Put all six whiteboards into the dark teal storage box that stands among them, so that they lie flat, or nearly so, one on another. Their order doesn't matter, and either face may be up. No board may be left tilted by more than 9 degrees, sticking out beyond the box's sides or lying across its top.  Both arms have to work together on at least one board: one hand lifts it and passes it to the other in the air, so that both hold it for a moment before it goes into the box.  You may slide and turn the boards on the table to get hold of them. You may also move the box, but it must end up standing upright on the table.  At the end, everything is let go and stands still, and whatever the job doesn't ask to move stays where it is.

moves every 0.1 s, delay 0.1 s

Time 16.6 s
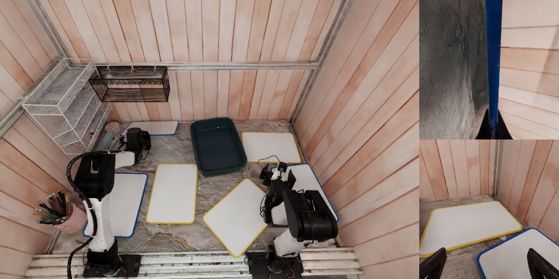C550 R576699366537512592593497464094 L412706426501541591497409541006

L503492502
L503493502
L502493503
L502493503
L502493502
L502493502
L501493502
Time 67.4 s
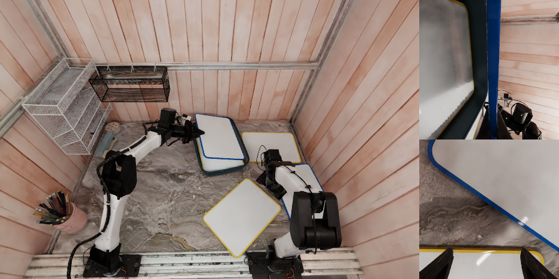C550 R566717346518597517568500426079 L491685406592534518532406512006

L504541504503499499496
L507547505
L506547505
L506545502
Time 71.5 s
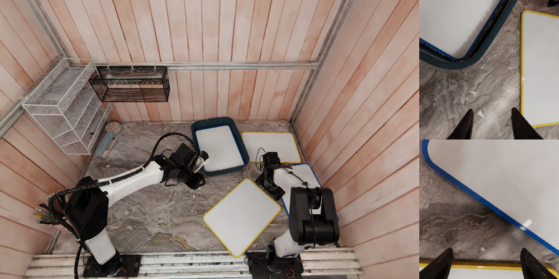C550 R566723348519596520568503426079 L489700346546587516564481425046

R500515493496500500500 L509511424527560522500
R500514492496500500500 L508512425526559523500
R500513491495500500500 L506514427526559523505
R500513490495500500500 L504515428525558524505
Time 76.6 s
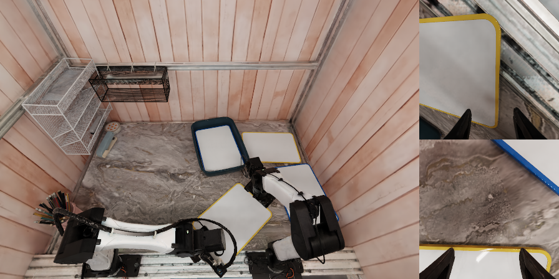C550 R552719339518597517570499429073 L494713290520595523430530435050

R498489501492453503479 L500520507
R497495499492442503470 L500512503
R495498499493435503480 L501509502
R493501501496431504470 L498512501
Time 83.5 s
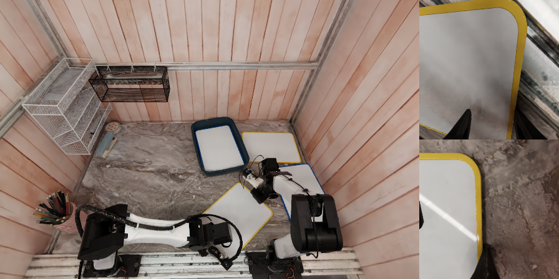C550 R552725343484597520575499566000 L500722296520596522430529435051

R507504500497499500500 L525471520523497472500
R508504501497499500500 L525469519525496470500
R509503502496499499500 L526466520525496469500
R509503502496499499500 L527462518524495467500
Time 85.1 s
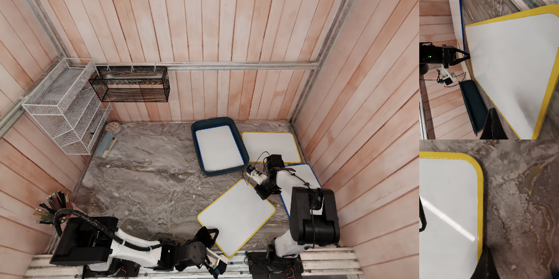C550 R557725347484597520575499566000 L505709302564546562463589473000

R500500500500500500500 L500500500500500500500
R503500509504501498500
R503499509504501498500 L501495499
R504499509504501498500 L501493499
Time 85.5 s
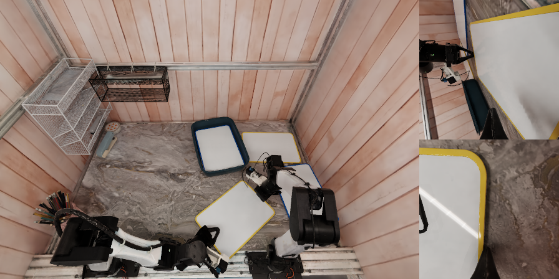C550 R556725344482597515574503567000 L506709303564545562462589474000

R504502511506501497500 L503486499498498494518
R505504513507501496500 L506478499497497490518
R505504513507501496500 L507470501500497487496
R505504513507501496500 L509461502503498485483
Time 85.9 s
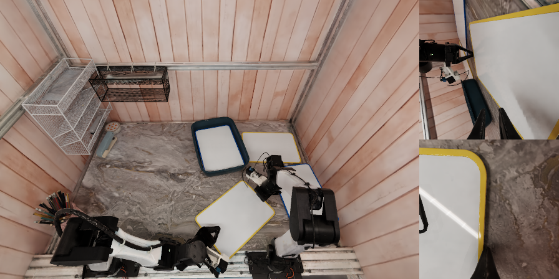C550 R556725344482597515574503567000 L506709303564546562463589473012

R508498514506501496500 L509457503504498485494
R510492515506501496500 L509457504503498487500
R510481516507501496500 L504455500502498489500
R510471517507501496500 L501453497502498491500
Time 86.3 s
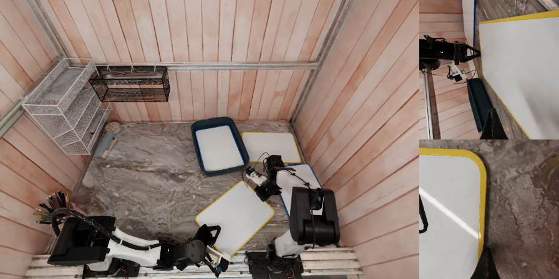C550 R556725344482597515574504567000 L507704303566541563468591474000

R510471520509501496500 L499460497502499492500
R511474525512502496500 L499471499501498494500
R511479526513502496500 L500482498501499496500
R511482527514501495500 L501485498501499497500
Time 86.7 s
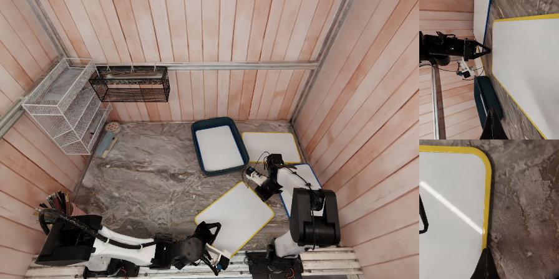C550 R555722341481598509574508567000 L506697303567538564472593474000

R511482530515501495500 L502483498501499495500
R511482531515501495500 L503482498501499495500
R511483529514501495500 L503482498500500495500
R510489524511501495500 L503485499500500495500
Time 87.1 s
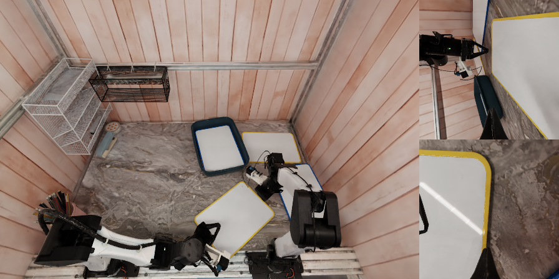C550 R556720343481597512574506567000 L506696303566537565472593475000

R508495516508501496500 L501492500
R505499510504501497500
R503500506
R501500502
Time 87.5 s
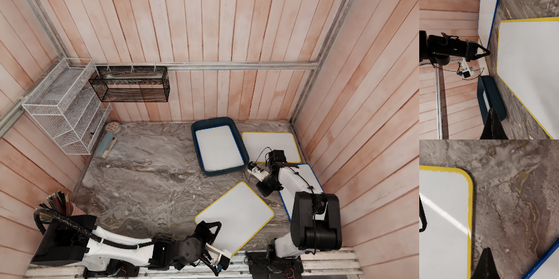C550 R558718347485597520575498567000 L507693303567535565475594475000

hold
hold
hold
hold
hold
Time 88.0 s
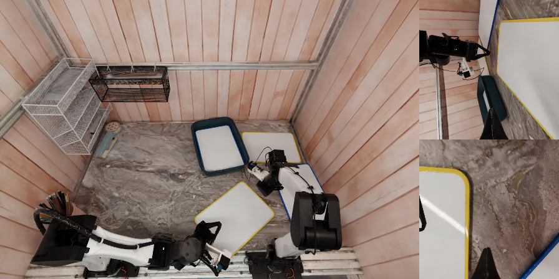C550 R558718348485597521575497567000 L507693303568535565476594475000

L500502499
L500503499
L499503500
R499500494492502497500 L503512499496502508514
R499501488485504493500 L507522499492504516511
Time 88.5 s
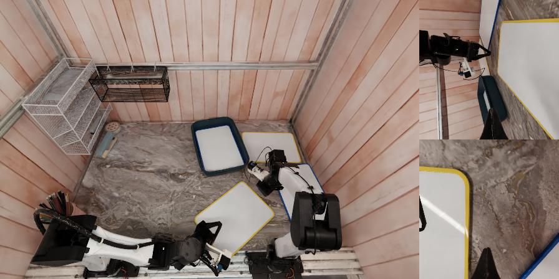C550 R558717348486597521575497566000 L507692303568535565476594475001

R501511483480505490500 L505538497482507529528
R501524475477505488500 L499552495474508539519
R503525474480504490500 L477564490465506548530
R504517480487503493500 L456573482459504555520
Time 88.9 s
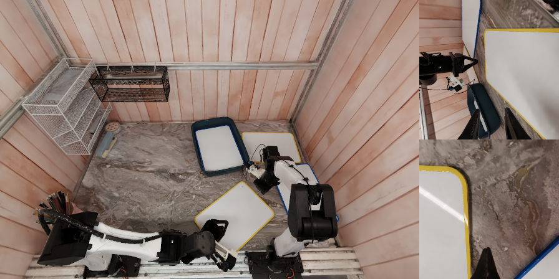C550 R558719347494599508577499564000 L512697303562556555457583464035

R504510488493502496500 L444573477461502550511
R502510492496502498500 L441567475466500542500
R501512492496501498500 L450549478476499530500
R501515492496501498500 L466530484485499519500
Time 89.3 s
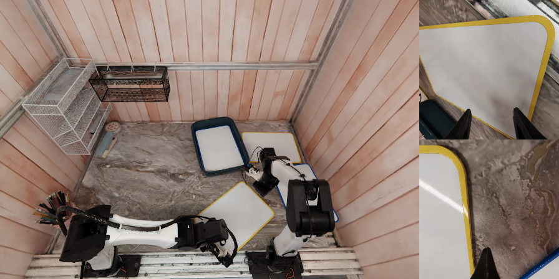C550 R558721345497600503578500563000 L502715300533589531431545444050

R501517490495500499500 L481516490491500510500
R500518490495500499500 L488511495494500506500
R500516489495500499500 L490513497495500506500
R500515490496500499500 L489515498496499506500
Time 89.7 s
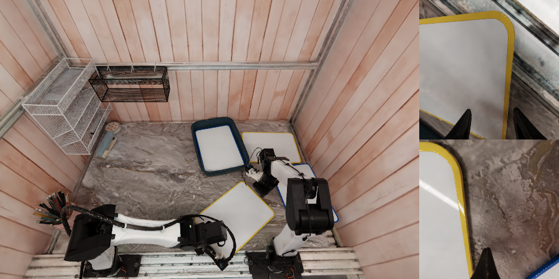C550 R559723345498600503578500562000 L498719297526593524427536441050

R500513490496500499500 L489516499497499506500
R500512490495500499500 L490516499497499505500
R500511490495500499500 L489515499497500505500
R500511489495500499500 L489515499497500505500
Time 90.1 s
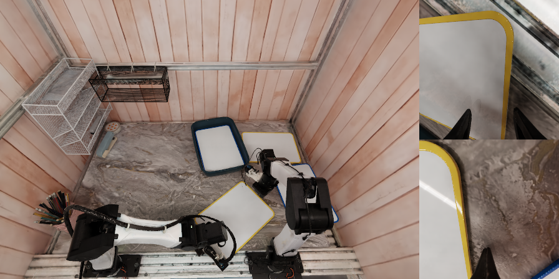C550 R559724345498600503578500562000 L499720297526594524427535441050

R500510490496500499500 L489513499497500505500
R500509490496500499500 L489512499497500505500
R500508491496500499500 L489511499497500506500
R500506493496500499500 L488511499497500506500
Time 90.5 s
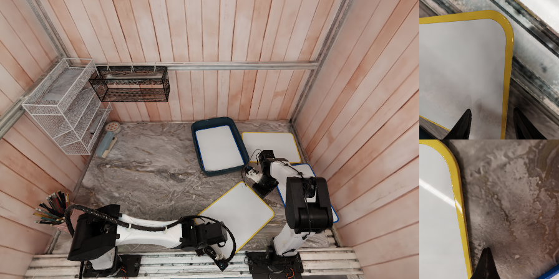C550 R559725344498600502578500562000 L499721297526594524428535441050

R500506493497500500500 L488511499497500506500
R500506493497500500500 L488510499497500506500
R499506493497500500500 L488510499497500505500
R500506493497500500500 L489509499497500505500
R500506493497500500500 L488510498497500506500
R500506493497499500500 L488510498497500506500
R499506493497499500500 L489509499497500505500
R499506493497499500500 L488509499497500506500
R500506493497499500500 L489509498497500506500
R500506493497499500500 L489509498497500505500
R499506493497499500500 L488509499497500506500
R499502495497500500500 L492506501497499506500
R499498498497500500500 L496502504497498505500
R497498496497500500500 L497502505498498506500
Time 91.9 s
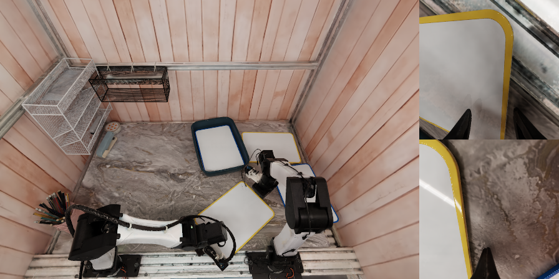C550 R559725344499600502578500562000 L499722297526594523428535440050

R494499496 L498502505498498505500
R492499494 L497503503498499504500
R491500492 L497503503498499504500
R493501491 L498503504498500504500
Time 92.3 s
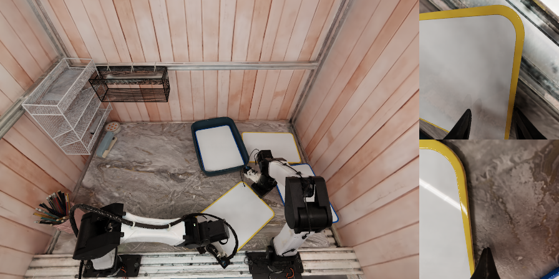C550 R557725344499600502578500562000 L500722298524594523428533439050

R494503491 L499503504498500504500
R493503490 L499505504499500504500
R493504490498500502500 L500506505499500503500
R492504489497500502500 L501506505499500503500
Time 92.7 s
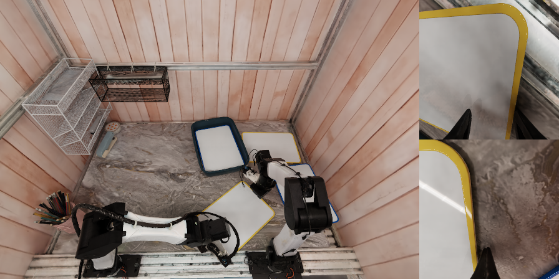C550 R557725344501600502579498562000 L500722299524595523428533439050

R491504489497499503500 L502507506499500503500
R491504489497499503500 L501507506499501503500
R491504489497499504500 L500507505499501503500
R492504489496499504500 L498507504499501503500
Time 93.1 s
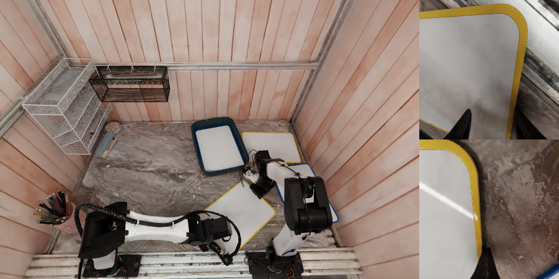C550 R557725344502600503579496562000 L502722300524595522428532438050

R492504489496499504500 L498507504500500503500
R492504489496499504500 L498507504500500503500
R492504489496499504500 L498507504500500503500
R492504489496499504500 L498506504500500503500
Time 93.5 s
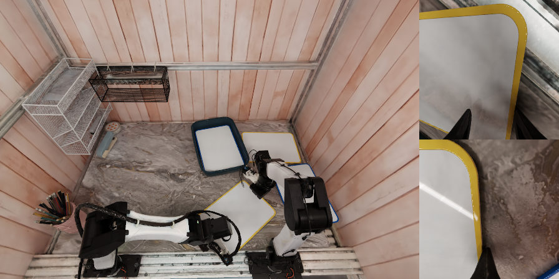C550 R557725344502600503579496562000 L502722300523595522428532439050

R492504489496499504500 L498506503
R492504489496499504500 L498506503
R492504489496499504500 L498506503
R492504489496499504500 L498506503
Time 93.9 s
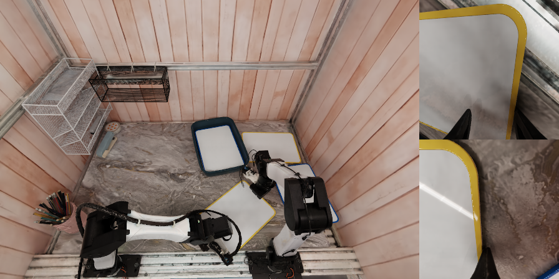C550 R557725344502600503579496562000 L502722300522595521427531439050

R492504489496499504500 L498506503
R492504489496499504500 L498506503
R492504489496499504500 L498506503
R492504489496499504500 L498506503
R496504492496499504500 L499504505
R500504495496499504500 L501503507500500503500
R500504496496499504500 L510496512502499499500
R499504496496499504500 L519490517505499495500
R499504496496499504500 L521484518510498487500
R500504496497499503500 L522479519515498481500
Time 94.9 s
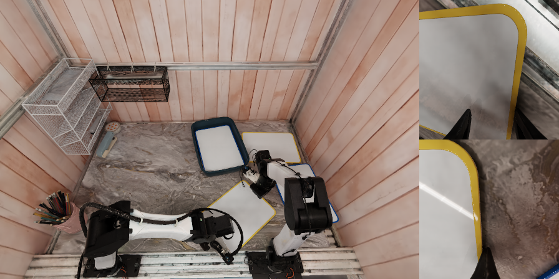C550 R557725344502600503579497562000 L502722300520596520426528438051

R500504496496499503500 L521476518519498475500
R500504496496499503500 L522472518523497472500
R500504497496499503500 L522469518524497470500
R501504497496499503500 L522467518524496470500
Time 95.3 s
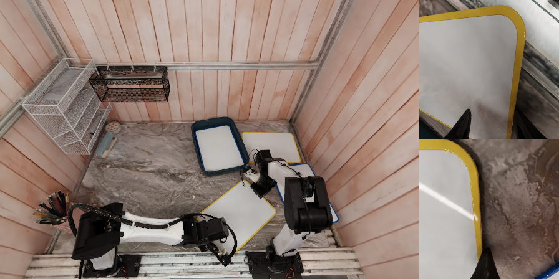C550 R558725345502600503579497561000 L502721300533590528431543442051

R501503497496498503500 L523463517524496467500
R501503496496498503500 L523459515523495466500
R499503494495498503500 L520463515523496468495
R498503493495498503500 L517467515522496470495
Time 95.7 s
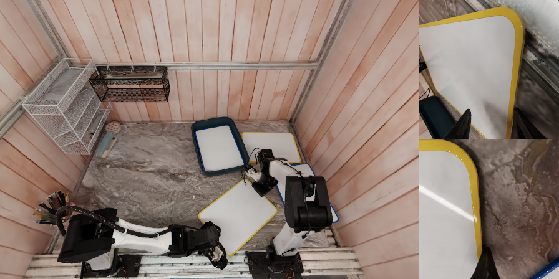C550 R559725346502600504579496561000 L503720302549576542441565452050

R496503491495498503500 L516463514520497473487
R494504489494498504500 L514459514519497475489
R493504488494499504500 L516450512517497477477
R493504487494499504500 L518442509515498477482
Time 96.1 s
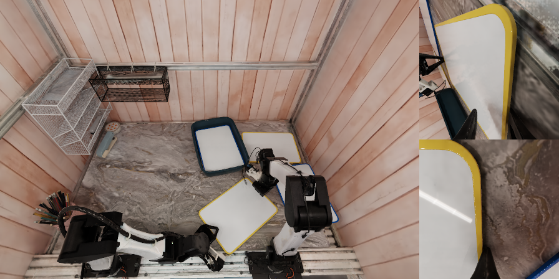C550 R560725347503600505579495561000 L503720304559562552450578463033

R493504487494499504500 L519438508514498477472
R493504487494499504500 L516440506513499478481
R494498488494499505500 L513448504510500483486
R494492488493499505500 L507467502506501492491
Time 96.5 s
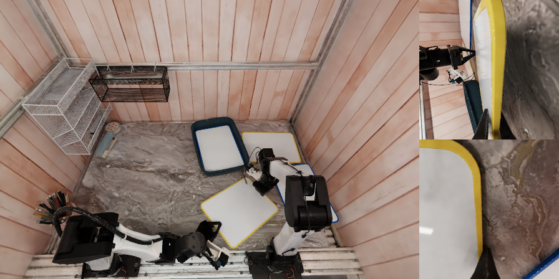C550 R561725348504600506579493561000 L508705307568541561469591473008

R496481489493499505500 L498479497501501499495
R497472491494499505500 L494475494500501500495
R500459494495499504500 L495477494500501500495
R506449502 L497482494
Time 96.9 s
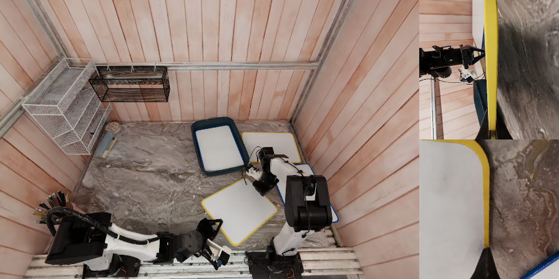C550 R559721345499600498579502562000 L508699307569538562471593476006

R508455508504499499500 L500487496
R509468507505500498500 L501487496
R508482503504500498500 L501487496
R508487505504500498500 L501487496
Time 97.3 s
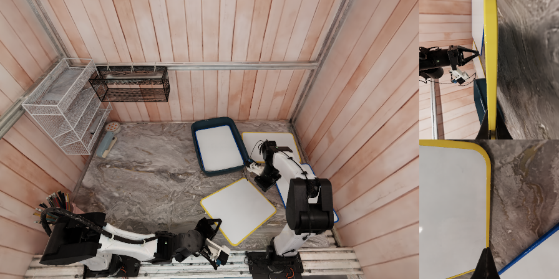C550 R558713344497600495578506562000 L507699307569538562470592476006

R508487509506500497500 L501488497
R508488511507500497500 L501490497
R507488511507500497500 L502491499501500497496
R507490510506500497500 L503492500501500497496
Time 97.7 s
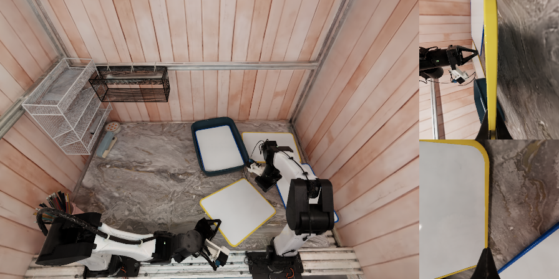C550 R559711344496600495578506562000 L507698306569539561469592476006

R505495507504500497500 L503492501500500497496
R504499504 L503492501500500497496
R502501502 L503493501500500497496
R501501502 L502493501500500497496
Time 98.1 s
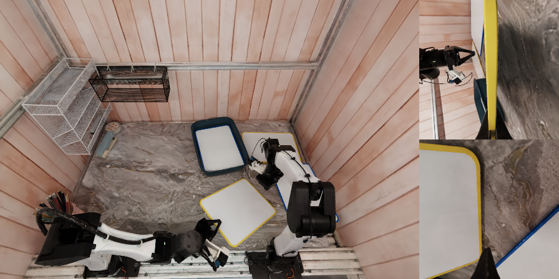C550 R560709345499600499578502562000 L507698306569540561469592476006

L502493501500500497496
L502493501500500497496
L502495501
L502496500
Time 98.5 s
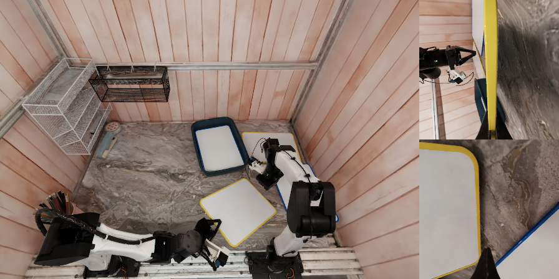C550 R561709346499600499578501562000 L507697306569539561469592476006

L502497500
L502498500
L501498500
hold
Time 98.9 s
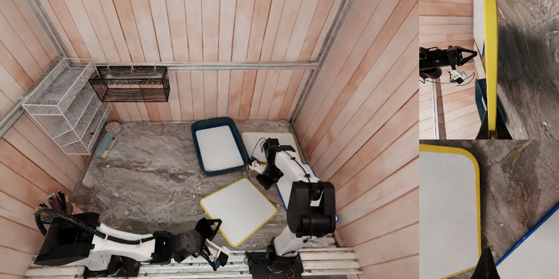C550 R561709346499600499578501562000 L507696306570538561470592476006

hold
hold
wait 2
R503487493506508503500
R507474486512516505500
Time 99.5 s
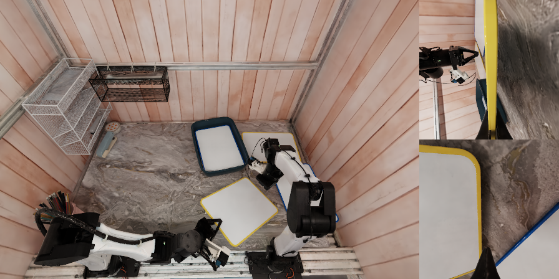C550 R561709346499600500578501562000 L508696306570538561471593476006

R515452472520526508500 L494496499500500504496
R520437463525533511500 L489490497500500508496
R522434455526536513500 L485471497500499509496
R520438450524536515500 L484456497500499508496
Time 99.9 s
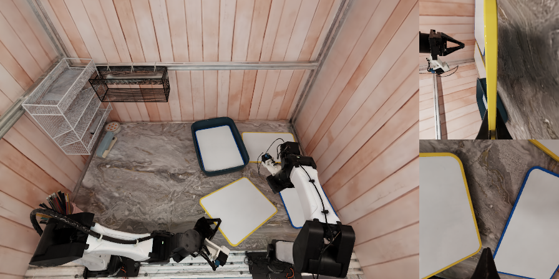C550 R568693338498597526592492539000 L506692306570538561470592476006

R514455456518530515500 L482443511502492505496
R508468463513524514500 L478440524504485505496
R500484480507513512500 L484460541505473505496
R495491492504505509500 L489480553505463506496
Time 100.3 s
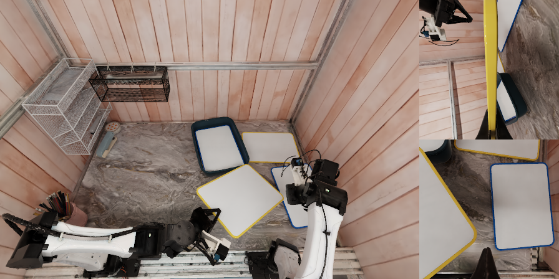C550 R575677324503588548600494505000 L505667308569532565477595477006

R493495501502500506500 L495505564504458507496
R494496503502499504500 L499522568502457509496
R495495504502500503500 L499530572502458509496
R497495504502500503500 L498527574502460507496
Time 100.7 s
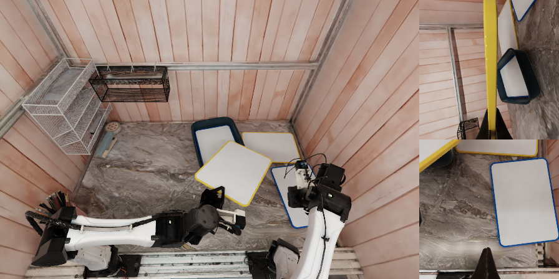C550 R574677322500587549600499502000 L509663326541530586486595473006

R498496504 L497527576503462507496
R499498503 L495529577503463508496
L495533577502465509496
L494538576501467509496
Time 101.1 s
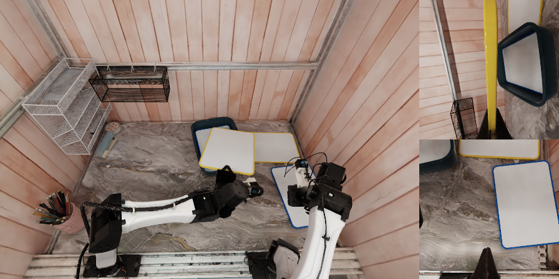C550 R573676323498586550600501502000 L515668351509529595497596471006

L494539569501471507496
L495539562502475504496
L489540543501482506496
L486542528500488508496
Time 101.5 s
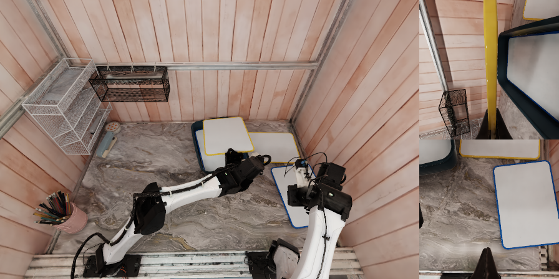C550 R573676323498586551600501502000 L519675375486527595510596474006

L483534511498492511496
L486525504499494510496
L488519501499494509496
L489518500500494509496
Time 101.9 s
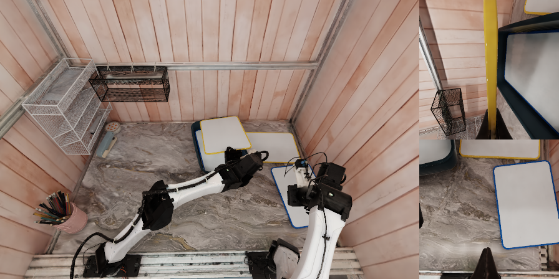C550 R573676323498586550600501502000 L518680380482528594511596474006

L489518500500494509496
L488519500499495509496
L490517500499496509496
L491513500499497507496
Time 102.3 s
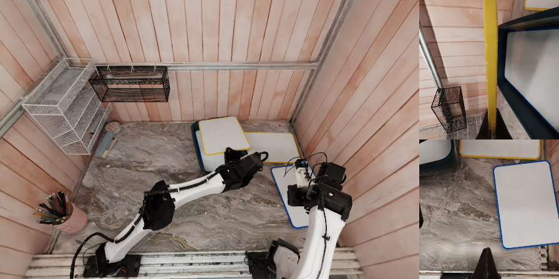C550 R573676323498586550600501502000 L517682380480527594509596475006

L493508500499497505496
L495506500499498504496
L497505500
hold
